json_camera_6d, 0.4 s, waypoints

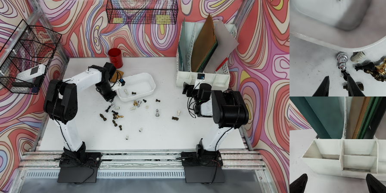R 285 -74 987, -6 -61 79, 99 3 10, 90. L -204 14 965, 2 52 85, 65 64 -41, 31. Camera 879, -1 -56 -83
{"right": {"position": [0.285, -0.074, 0.987], "rotation": [0.087, -0.795, -0.600, 0.995, 0.034, 0.099], "gripper": 0.090}, "left": {"position": [-0.204, 0.014, 0.965], "rotation": [0.762, -0.562, 0.321, 0.647, 0.643, -0.411], "gripper": 0.031}}

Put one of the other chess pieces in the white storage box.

{"right": {"position": [0.285, -0.074, 0.987], "rotation": [0.087, -0.795, -0.601, 0.995, 0.034, 0.099], "gripper": 0.090}, "left": {"position": [-0.197, 0.017, 0.965], "rotation": [0.774, -0.567, 0.281, 0.629, 0.640, -0.442], "gripper": 0.032}}
